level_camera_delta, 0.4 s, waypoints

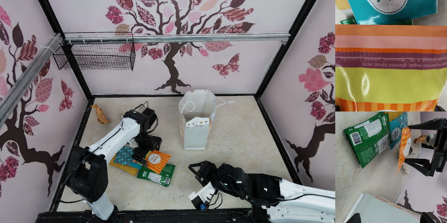R 104 678 265, -67 54 51, -47 -84 28, 61. L -77 748 363, 22 96 -16, 52 3 85, 90. Camera 884, 0 76 64, 100 0 0

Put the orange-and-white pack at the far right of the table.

R479502490504503510501 L525483475496506488495
